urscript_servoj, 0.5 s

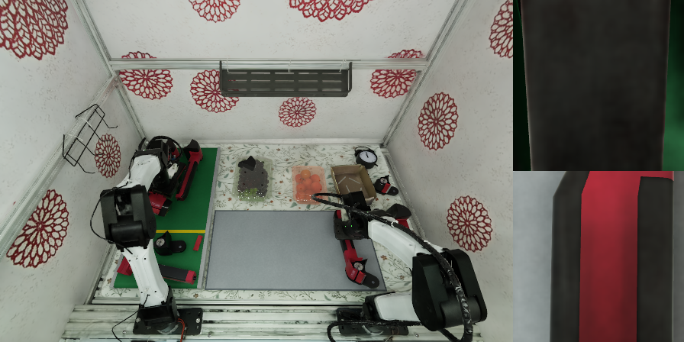R joints 10 80 40 -33 3 9, 278 -272 45, 34 -2 -94, 0 -100 3, 36. L joints 8 117 95 -59 -11 24, 416 397 86, 12 21 -97, -25 -94 -24, 54. Camera -133 32 892, 63 1 -77, 0 -100 -1
servoj([0.1725, 1.3901, 0.7051, -0.5827, 0.0601, 0.1511]) # right
rq_move(158) # right
servoj([0.1468, 2.0431, 1.6501, -1.0297, -0.1965, 0.4152]) # left
rq_move(107) # left

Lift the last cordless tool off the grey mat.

servoj([0.1784, 1.3055, 1.1417, -1.0541, 0.0561, 0.1660]) # right
rq_move(255) # right
servoj([0.1199, 1.8851, 1.9117, -1.2895, -0.1751, 0.3565]) # left
rq_move(76) # left
